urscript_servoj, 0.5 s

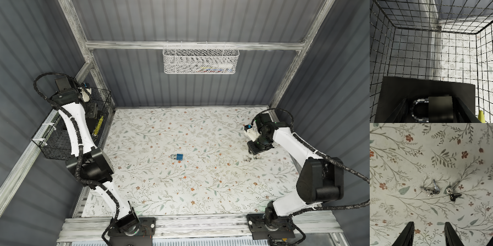R joints 3 88 67 -57 2 -16, 309 -290 119, 19 -1 -98, 32 -94 7, 39. L joints 28 109 124 -68 4 27, 425 520 307, 56 23 -79, 7 -97 -23, 61. Camera -151 86 890, 65 -2 -76, -3 -100 1
servoj([0.0485, 1.5383, 1.1653, -0.9952, 0.0307, -0.2807]) # right
rq_move(148) # right
servoj([0.4974, 1.9028, 2.1729, -1.1839, 0.0688, 0.4726]) # left
rq_move(88) # left

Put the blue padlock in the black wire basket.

rq_move(147) # right
servoj([0.4098, 1.7776, 2.3363, -1.3682, 0.0830, 0.2969]) # left
rq_move(86) # left
